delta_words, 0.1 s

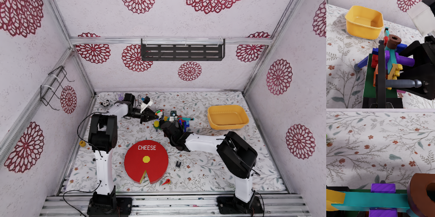R 56 788 531, -4 50 86, 100 1 4, 32. L -36 750 559, 97 22 -3, 3 -27 -96, 5. Camera 885, 0 77 64, 100 0 0

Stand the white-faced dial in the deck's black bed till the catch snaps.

R right 0 tipaway 0 close 12 L down 8 near 2 tipnear 1 tipleft 1 close 5
